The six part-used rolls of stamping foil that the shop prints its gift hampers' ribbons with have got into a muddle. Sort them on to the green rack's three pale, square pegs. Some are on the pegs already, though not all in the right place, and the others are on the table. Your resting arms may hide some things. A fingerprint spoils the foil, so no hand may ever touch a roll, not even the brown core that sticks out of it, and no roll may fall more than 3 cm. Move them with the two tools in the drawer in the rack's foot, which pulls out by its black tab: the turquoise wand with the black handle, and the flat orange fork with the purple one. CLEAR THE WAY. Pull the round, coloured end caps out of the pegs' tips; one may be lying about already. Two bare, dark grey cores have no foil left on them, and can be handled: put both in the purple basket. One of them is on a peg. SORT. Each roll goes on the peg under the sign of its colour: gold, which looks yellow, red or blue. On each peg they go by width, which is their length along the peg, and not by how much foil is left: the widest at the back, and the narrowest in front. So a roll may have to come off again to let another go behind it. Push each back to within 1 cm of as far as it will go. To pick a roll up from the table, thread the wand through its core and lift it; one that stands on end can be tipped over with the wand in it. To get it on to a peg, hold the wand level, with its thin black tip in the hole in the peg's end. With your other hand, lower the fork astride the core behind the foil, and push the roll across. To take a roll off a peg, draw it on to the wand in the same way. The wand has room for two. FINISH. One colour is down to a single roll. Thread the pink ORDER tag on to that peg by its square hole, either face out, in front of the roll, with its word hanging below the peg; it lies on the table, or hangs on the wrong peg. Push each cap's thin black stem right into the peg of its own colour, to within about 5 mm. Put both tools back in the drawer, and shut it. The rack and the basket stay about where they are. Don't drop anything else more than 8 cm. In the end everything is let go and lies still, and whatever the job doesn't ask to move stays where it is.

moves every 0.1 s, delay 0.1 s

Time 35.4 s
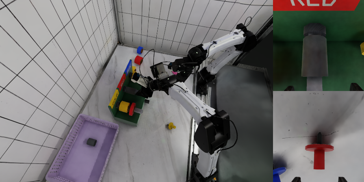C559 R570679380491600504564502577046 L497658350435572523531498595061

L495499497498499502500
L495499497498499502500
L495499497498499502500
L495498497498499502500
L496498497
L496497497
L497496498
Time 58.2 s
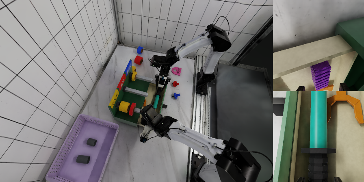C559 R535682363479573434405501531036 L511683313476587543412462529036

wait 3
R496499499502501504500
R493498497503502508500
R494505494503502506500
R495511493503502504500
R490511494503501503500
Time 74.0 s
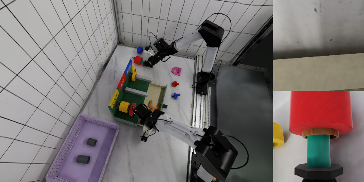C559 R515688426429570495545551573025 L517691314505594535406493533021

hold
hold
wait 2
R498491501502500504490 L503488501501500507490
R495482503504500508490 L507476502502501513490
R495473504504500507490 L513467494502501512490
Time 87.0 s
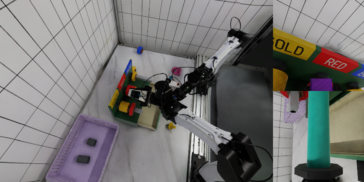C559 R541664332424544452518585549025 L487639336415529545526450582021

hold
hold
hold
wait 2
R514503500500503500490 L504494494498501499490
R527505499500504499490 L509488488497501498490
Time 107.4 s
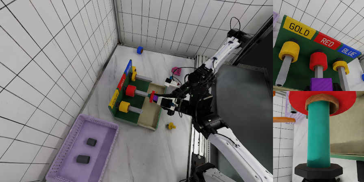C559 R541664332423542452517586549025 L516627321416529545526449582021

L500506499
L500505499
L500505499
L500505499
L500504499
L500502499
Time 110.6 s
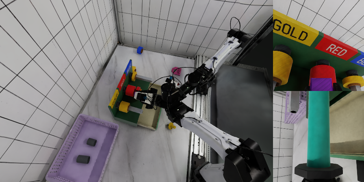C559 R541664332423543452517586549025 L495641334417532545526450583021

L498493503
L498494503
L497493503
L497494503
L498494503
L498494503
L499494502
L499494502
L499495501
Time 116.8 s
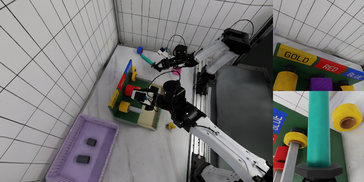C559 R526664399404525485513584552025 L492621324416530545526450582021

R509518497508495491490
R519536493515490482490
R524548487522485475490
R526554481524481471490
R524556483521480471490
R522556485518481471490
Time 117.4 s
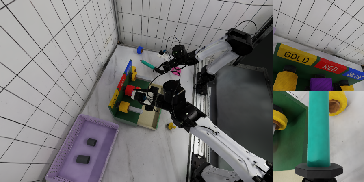C559 R531674398413546482522568569025 L492621324416530545526450582021

R512547492514485476490
R503538494510487481490
R493524498507491489490
R486515500504494494490
R487511499502496496490
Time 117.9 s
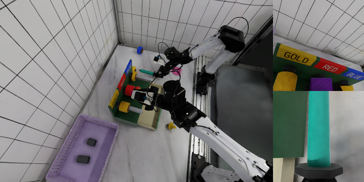C559 R530686397429567479524551583025 L492621324416530546526450582021

R488511498500497497490
R495510498499498497490
R499508499498499498490
R501506498
R501505498
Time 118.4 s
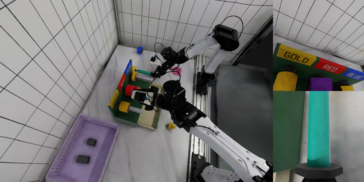C559 R527687398430568479524550583025 L492621324416530546526450582021

R501505497
R501505496
R501505496
R501505496
R501505497
R501503497
R500502497
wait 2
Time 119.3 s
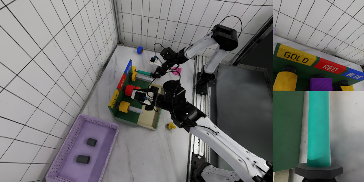C559 R527688398431568477523551583025 L492621324416530546526450582021

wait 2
R500502500499500498490
R498504500499500496490
R495503501499500496490
R493501502499501497490
R494498502500501499490
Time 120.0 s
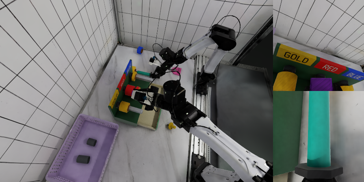C559 R525689398432569476524551582025 L492621324416530546526450582021

R495497502501500501490
R497498502
R497498502
R497498502
R497497501
R495499502500501499490
R492501502499502498490
R488502504498502497490
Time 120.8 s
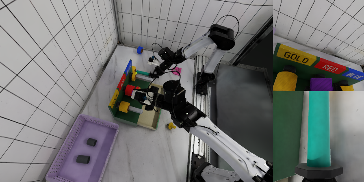C559 R524689399432569476523551583025 L492621324416530546526450582021

R486504504498502496490
R481503505499501497490
R478502505499501497490
R476501505
R475501505499501498490
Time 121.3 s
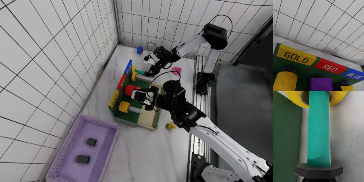C559 R514689402431569476523552582025 L492621324416530546526450582021

R480502503
R485503502
R492503500500501498490
R496501499501500499490
R499501499
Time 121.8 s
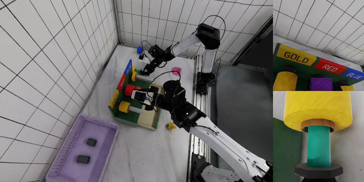C559 R507688403431568476522552583025 L492621324416530546526450582021

R500502499
hold
hold
hold
hold
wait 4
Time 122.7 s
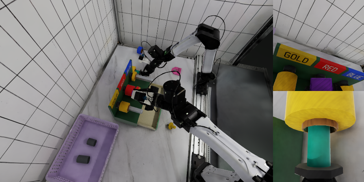C559 R506688403431568477522551583025 L492621324416530546526450582021

hold
hold
hold
hold
hold
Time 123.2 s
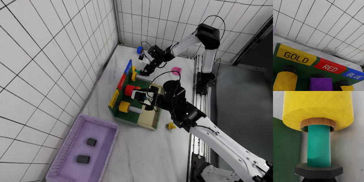C559 R507689403431569477523551583025 L492621324416530546527450582021

R498491499500500504490 L514514490498506490490
R497482498500499508490 L529528480496511480490
R495469499500500508490 L540513459498513476490
R494456499500500507490 L545494444501513476490
R495442501499505508490 L544495437498512480490
R495432503499509510490 L544508438494512482490
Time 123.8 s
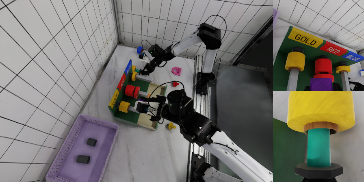C559 R505682403429567478522551583025 L503619308429543555525442578021

R511436496496515511490 L538522451489511486490
R525445489492519510490 L533533461486510489490
R538454478489520509490 L525536475487508491490
R541458472486520510490 L518532481489506493490
R538461466485517510490 L511517490492504496490
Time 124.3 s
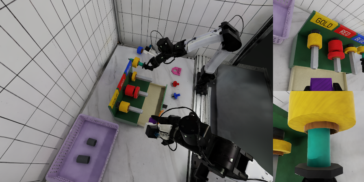C559 R514662396419557487529559575025 L512624292437554555525447581021

R537464463484515509490 L506507494495503498490
R532468458484510508490 L504503497497503499490
R529473456484508507490 L503501498
R524476453485505508490 L502500498
R520478450485503509490 L502500498
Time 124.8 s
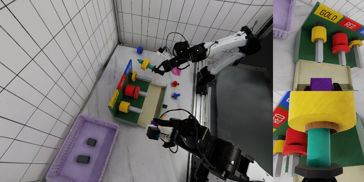C559 R526649376413546482525573564025 L514625291439557555526448582021

R516488448487501507490 L501500498
R511496447488500505490 L501500498
R509499447489500505490 L501499498
R507501446490500505490 L501498499
R505498445489500506490 L500497499
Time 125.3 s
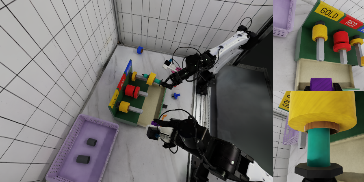C559 R534648349415542467518580558025 L514626290440558555526450582021

R502494444489501507490 L500497500
R503498445489502505490 L499498500
R503501444489502504490
R504501445488503503490
R505501445487503502490
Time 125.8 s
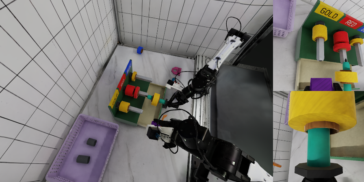C559 R540658322421544458515581557025 L514625290440558555527450582021

R506501452488503501490
R505501458489503501490
R499497471490502501490
R495494479491502501490
R485490493493503503490
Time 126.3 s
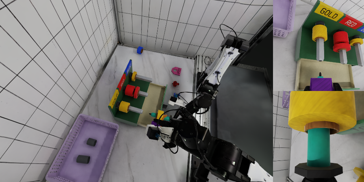C559 R545667303425547453517582554025 L514625290440558555527450582021

R478488500494503503490
R476488504495503504490
R475488506496503504490
R482487504496503504490
R488486502496503504490
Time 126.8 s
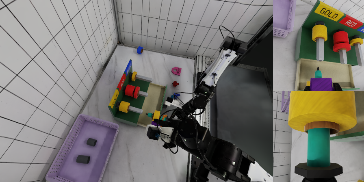C559 R540668304425547454519583553025 L514625290440558555527450582021

R491486501496502504490
R492487501496502504490
R492488501496502504490
R492488501496502504490
R492488501496502504490
R492488501496502503490
R494489501497502503490
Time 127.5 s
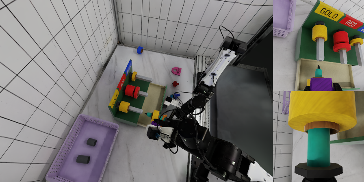C559 R539667304424545454518584552025 L514625290440558555527450582021

R496492501498501502490
R498493500
R499495500
R499496501
R499497501
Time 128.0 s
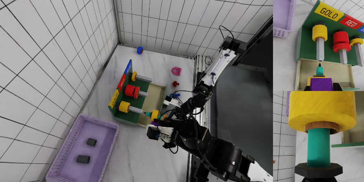C559 R537665304423543453517585550025 L514625290440558555527450582021

R500497501
R500498501
R500498501
R500498501
R500498501
R500498501
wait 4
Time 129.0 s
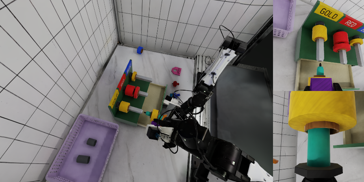C559 R537664304422542453517585549025 L514625290440558555527450582021

hold
R498501500499501500490
R496500500
R494500500
R492500500
R495502499
R497503499
R497503499
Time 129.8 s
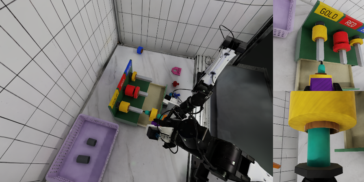C559 R536663304422542454517586549025 L514625290440558555527450582021

R497503499
R497504499
R497503499
R497503499
R498503499
R499503499
R500503499
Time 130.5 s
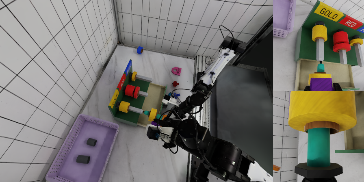C559 R535663304422542454517586548025 L514625290440558555527450582021

R501502499
R501502499
R501502500
R502502500
R502502500
R501502500
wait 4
R499502501 L495487498505491513490
R497503501500499499490 L489474496509482525490
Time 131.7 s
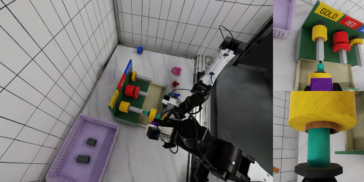C559 R535664304422542454517586548025 L514625290439557555527450582021

R495502503501498499490 L493477495511481528490
R494500504 L496484493511482525490
R495500504 L494495493509485517490
R497501502 L495504496506488512490
R498501501 L495514502502491506490
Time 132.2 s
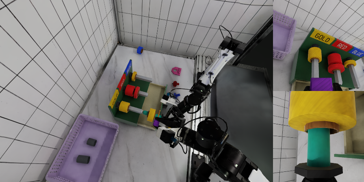C559 R533664305422542453516586549025 L514619290418530549529447580021

L497525508499494502490
L499528509498496500490
L501529508497498499490
L501519500
L501510495
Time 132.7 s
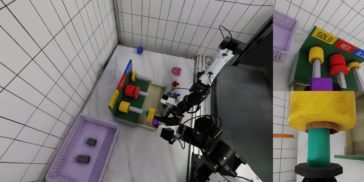C559 R533664305422542453516586549025 L514628294417530547527449581021

L500505494
L501505495
L501508496
L500509497
L501509497
